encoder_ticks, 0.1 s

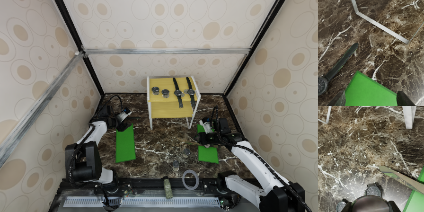R joints 13 58 41 -40 -22 9, 237 -187 144, 39 48 -79, 26 -88 -40, 39. L joints 9 83 52 -28 35 51, 355 261 135, 51 -50 -70, -76 -64 -9, 59. Camera -119 53 876, 64 0 -77, 0 -100 1
2200,2709,2518,1588,1802,2146,39,2148,2990,2642,1734,2451,2628,59

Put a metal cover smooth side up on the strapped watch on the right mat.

2182,2756,2563,1501,1858,2033,35,2162,3069,2757,1632,2368,2672,59
